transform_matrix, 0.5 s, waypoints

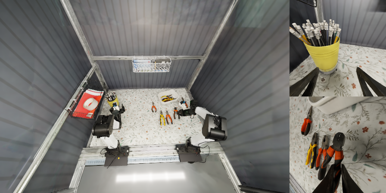R 313 -297 69, 34 45 -82, 22 -89 -40, 15. L 401 344 117, 96 21 -16, 22 -97 4, 89. Camera -119 76 884, 64 -2 -77, -4 -100 0
right matrix: 0.913 0.219 0.344 0.313 0.043 -0.890 0.454 -0.297 0.406 -0.400 -0.822 0.069; gripper: 0.015
left matrix: 0.145 0.222 0.964 0.401 0.069 -0.974 0.214 0.344 0.987 0.035 -0.156 0.117; gripper: 0.089

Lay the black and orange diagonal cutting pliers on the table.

right matrix: 0.920 0.303 0.250 0.296 0.125 -0.829 0.545 -0.285 0.372 -0.470 -0.801 0.033; gripper: 0.000
left matrix: 0.144 0.222 0.964 0.401 0.069 -0.974 0.214 0.344 0.987 0.036 -0.156 0.117
